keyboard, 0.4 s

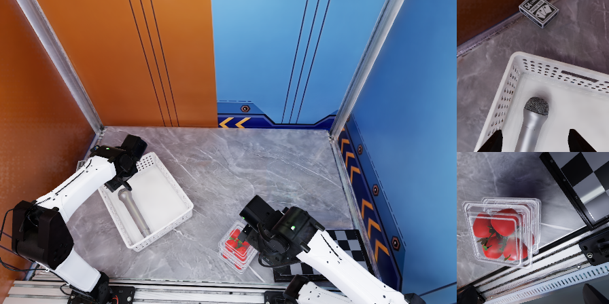R 81 723 244, -16 97 16, 78 23 -59, 93. L -406 747 503, -52 78 34, 57 2 82, 58. Camera 920, -1 77 64, 100 1 0

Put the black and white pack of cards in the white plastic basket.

R> s1 L> a37 w48 i5 q9 j2 x1
